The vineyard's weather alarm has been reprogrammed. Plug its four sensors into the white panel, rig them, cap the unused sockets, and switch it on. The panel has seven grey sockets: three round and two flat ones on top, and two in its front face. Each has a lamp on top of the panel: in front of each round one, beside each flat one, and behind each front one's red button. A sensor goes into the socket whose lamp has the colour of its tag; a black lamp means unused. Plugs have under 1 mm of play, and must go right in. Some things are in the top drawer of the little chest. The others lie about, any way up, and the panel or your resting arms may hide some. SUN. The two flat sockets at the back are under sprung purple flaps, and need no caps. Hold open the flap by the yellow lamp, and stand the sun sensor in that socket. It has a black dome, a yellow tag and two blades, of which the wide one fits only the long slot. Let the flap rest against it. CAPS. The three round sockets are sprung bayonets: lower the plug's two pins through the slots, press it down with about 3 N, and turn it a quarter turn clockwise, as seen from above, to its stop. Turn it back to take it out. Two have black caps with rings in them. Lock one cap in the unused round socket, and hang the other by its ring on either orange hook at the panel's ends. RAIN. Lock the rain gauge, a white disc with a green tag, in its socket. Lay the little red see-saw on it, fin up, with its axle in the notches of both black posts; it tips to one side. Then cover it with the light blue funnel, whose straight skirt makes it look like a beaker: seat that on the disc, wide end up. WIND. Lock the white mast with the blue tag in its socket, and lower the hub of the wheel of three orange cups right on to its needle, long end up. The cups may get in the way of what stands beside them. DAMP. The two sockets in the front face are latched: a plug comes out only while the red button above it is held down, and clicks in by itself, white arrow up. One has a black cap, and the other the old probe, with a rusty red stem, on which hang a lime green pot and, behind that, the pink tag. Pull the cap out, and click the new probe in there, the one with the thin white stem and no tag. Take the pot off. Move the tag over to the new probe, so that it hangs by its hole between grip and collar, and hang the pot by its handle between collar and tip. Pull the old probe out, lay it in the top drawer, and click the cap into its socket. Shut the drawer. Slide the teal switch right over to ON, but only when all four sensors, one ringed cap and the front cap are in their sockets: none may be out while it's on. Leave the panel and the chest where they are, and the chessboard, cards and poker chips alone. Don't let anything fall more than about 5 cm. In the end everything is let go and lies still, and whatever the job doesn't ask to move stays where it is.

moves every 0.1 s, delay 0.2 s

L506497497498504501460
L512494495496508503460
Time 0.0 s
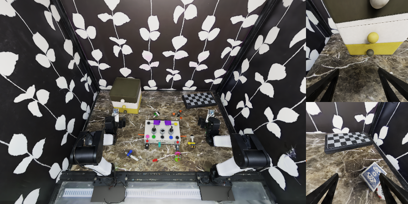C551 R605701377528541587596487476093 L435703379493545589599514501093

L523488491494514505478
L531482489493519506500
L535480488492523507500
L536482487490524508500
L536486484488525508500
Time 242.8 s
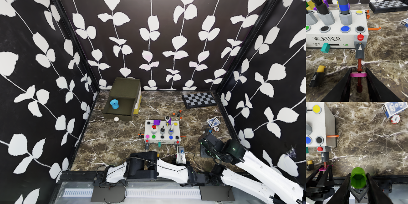C551 R576687313501592539600500496033 L541709311500560580600500500033

L502503492
L503503493
L502505493
L502506492
L501507493
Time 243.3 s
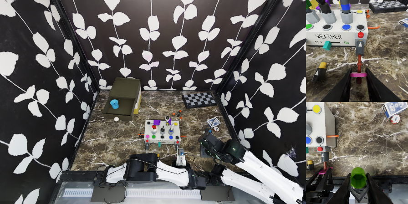C551 R576687313501592539600500496033 L541708308501560580600499500033

L502507492499500503490
L501508489499500503490
L501509489499500504490
L500513486499501504490
L500500500500500500490
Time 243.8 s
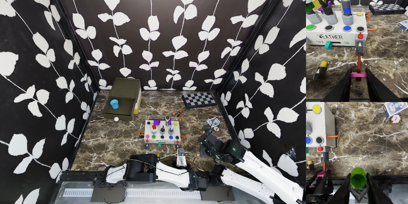C551 R576687313501592539600500496033 L541707307501559581600497502033

hold
hold
hold
hold
L502503502
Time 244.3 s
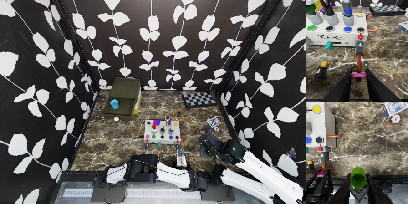C551 R576687313501592539600500496033 L541707307500558581600497502033

L503505504500500499490
L503506504
L503508504
L502509506
L501509506500499501490
L500508503
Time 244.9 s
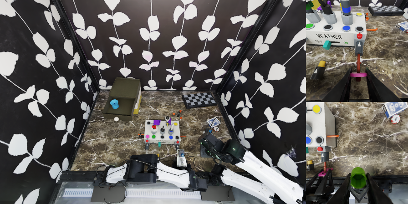C551 R576687313501592539600500496033 L542707307502558581600495501033

L500507499500500502490
L501507499
L500507499
L500507500
L500507500
L500507500
L500507501
L500507500
L500506500
L500506500
L500504500
L500502500
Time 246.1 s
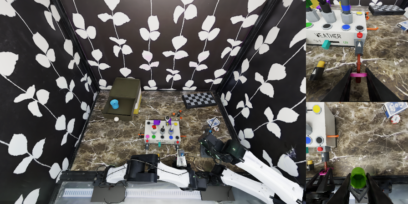C551 R576687313501592539600500496033 L542709308501558581600496501033

hold
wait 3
L500502499
L499503497
L499503495
L499503492
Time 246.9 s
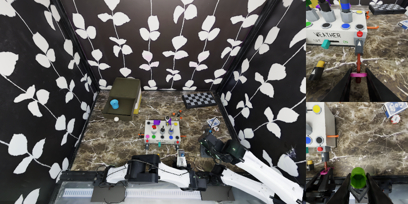C551 R576687313501592539600500496033 L542709308501558581600497502033

L499502490500500501490
L500501488
L499501491
L498501492
L497501492
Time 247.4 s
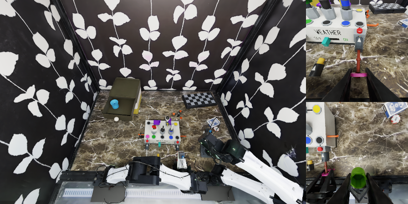C551 R576687313501592539600500496033 L542710305500558581600497502033

L498501493
L499501491
L499501490
L499502491
L498501494
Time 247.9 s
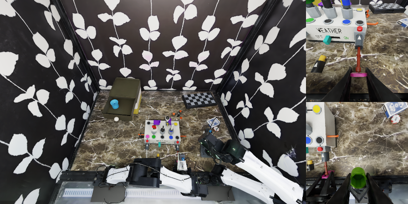C551 R576687313501592539600500496033 L542710303500558582600497502033

L497501497
L497501498
L498501498
L498501498
L498501498
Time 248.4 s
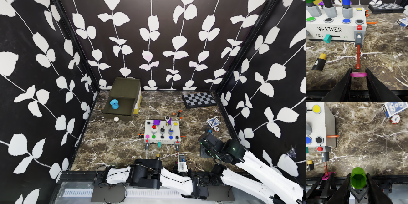C551 R576687313501592539600500496033 L542710301500557582600497502033

L499501498
hold
hold
hold
hold
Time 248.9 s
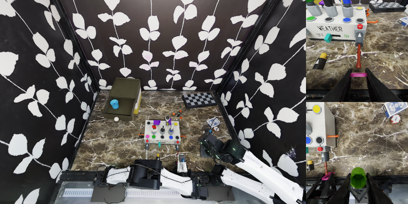C551 R576687313501592539600500496033 L541710301500558581600498502033

hold
L499492489
L499483477
L488479471499501500490
L475479473499501502490
L470485484499500503490
L464483495498500502490
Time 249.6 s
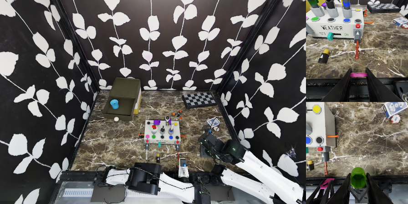C551 R576687313501592539600500496033 L541707293502558581600497500033

L461483501497500500490
L455486503497501500490
L470489501497501497490
L472492499496502497490
L470495499496502497490
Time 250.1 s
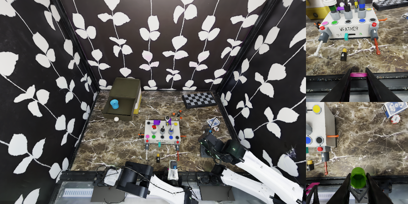C551 R576687313501592539600500496033 L524705292498559581600506498033

L461495500496503499490
L471494499496502498490
L472494499496502498490
L469496499496503498490
L459497500496503500490
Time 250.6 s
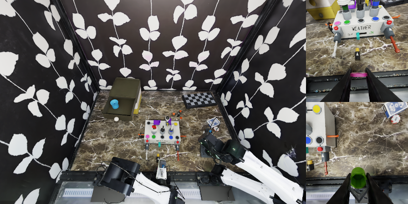C551 R576687313501592539600500496033 L511703292499561579600508495033

L469496499497502499490
L472501506497500497490
L472507512497499496490
L471509514497498496490
L486509515497497494490
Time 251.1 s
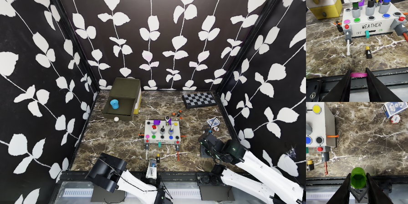C551 R576687313501592539600500496033 L497703292501563578599510491034

L498511516497496492490
L503512517498497493490
L505510514499498493490
L507506512499500493490
L507504511500500493490
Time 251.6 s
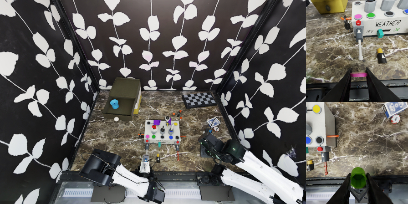C551 R576687313501592539600500496033 L490708298498565576600507497034

L506502510501500494490
L506498510502501495490
L506496511502501496490
L504495513502501496490
L504494512503501497490
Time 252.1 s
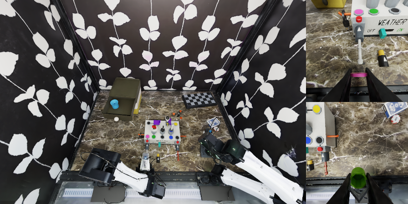C551 R576687313501592539600500496033 L491711301499566575600503498034

L504494509503502497490
L504494507503502497490
L503494506503502497490
L503494506503501497490
L503494506503501497490
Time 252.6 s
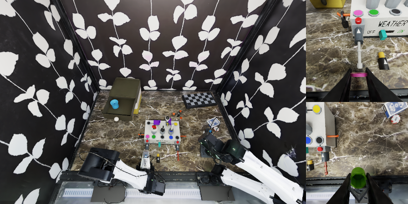C551 R576687313501592539600500496033 L491712303500567574600503498034

L502494505502500497490
L501496503
L501498501
hold
hold
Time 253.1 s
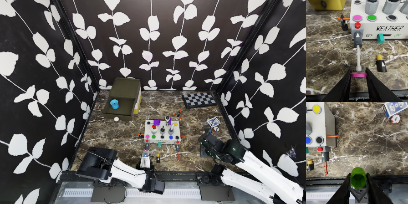C551 R576687313501592539600500496033 L492710304502565576600500497034

hold
L500502498
L501502496500501500490
L501502499
L500502502
L500502502
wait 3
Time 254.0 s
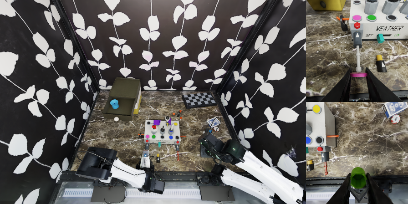C551 R576687313501592539600500496033 L492710305503565576600499497034

L500500503
L501499505
L501499507
L502498507
L502498507
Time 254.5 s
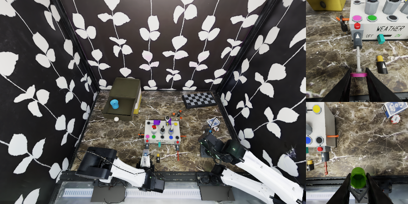C551 R576687313501592539600500496033 L492710306502565576600500497034

L503498508
L503499506
L503499506
L503499506
L503498505
